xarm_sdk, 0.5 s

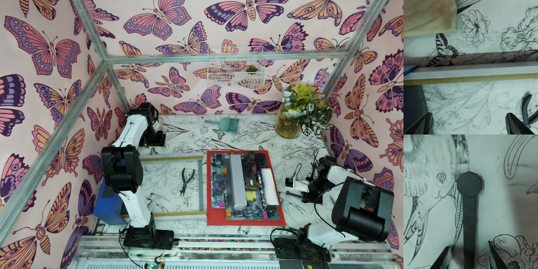R 211 -367 14, 2 10 -100, 96 -28 -1, 40. L 380 336 132, 13 1 -99, 5 -100 0, 74. Camera -154 45 885, 63 7 -77, 7 -100 -4
right.set_servo_cartesian([210.7, -367.3, 13.6, -179.6, -5.7, 73.8])
right.set_gripper_position(354)
left.set_servo_cartesian([379.7, 336.3, 132.0, 179.9, -7.6, 2.9])
left.set_gripper_position(658)

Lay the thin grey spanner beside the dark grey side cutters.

right.set_servo_cartesian([210.7, -367.3, 15.1, -179.5, -5.5, 73.8])
right.set_gripper_position(0)
left.set_gripper_position(657)
